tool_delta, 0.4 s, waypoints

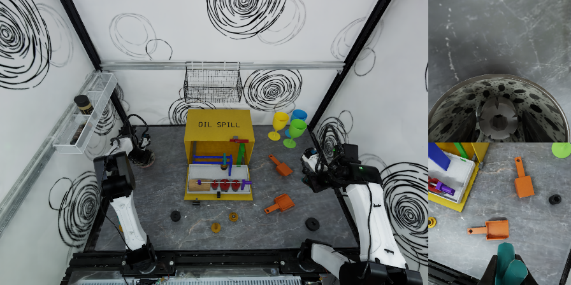R 372 670 367, -17 89 43, 93 0 36, 21. L -358 862 592, 9 95 31, 97 -1 -24, 52. Camera 901, 1 77 64, 100 -1 0

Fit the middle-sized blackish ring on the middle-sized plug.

R500500500500500500488 L509526444500497496499
